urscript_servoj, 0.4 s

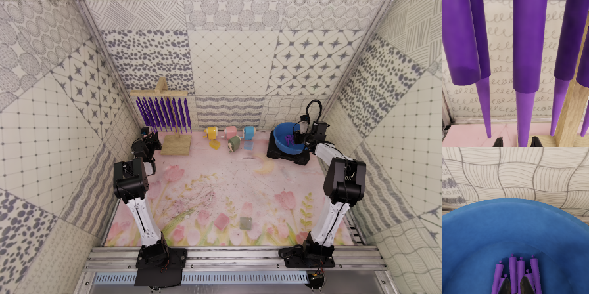R joints -11 117 87 -2 -17 -10, 580 -365 151, 85 14 -52, 15 -99 -1, 10. L joints 17 125 67 57 19 1, 573 425 153, 100 -3 -2, -3 -100 1, 21. Camera -119 61 881, 63 0 -77, 0 -100 0
servoj([-0.1917, 2.0417, 1.5114, -0.0310, -0.3001, -0.1796]) # right
rq_move(229) # right
servoj([0.2909, 2.1782, 1.1693, 0.9877, 0.3359, 0.0148]) # left
rq_move(198) # left

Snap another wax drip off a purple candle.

servoj([-0.1749, 2.0218, 1.5108, -0.0487, -0.2954, -0.1802]) # right
rq_move(179) # right
servoj([0.2820, 2.1792, 1.1653, 0.9902, 0.3172, 0.0147]) # left
rq_move(255) # left
